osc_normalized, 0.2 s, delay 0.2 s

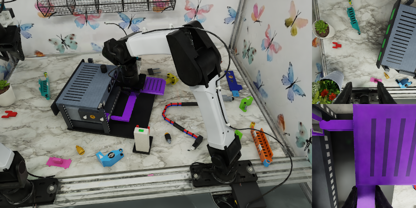R 335 -38 80, 22 -3 -98, -26 -97 -3, 28. L 297 303 301, 27 0 -96, 0 -100 0, 41. Camera -307 -70 685, 69 -6 -72, -10 -100 -1

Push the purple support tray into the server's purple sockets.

[0.004, 0.015, -0.002, 0.001, 0.000, -0.014, 1.00, 0.000, 0.000, 0.000, 0.000, 0.000, 0.000, 0.16]
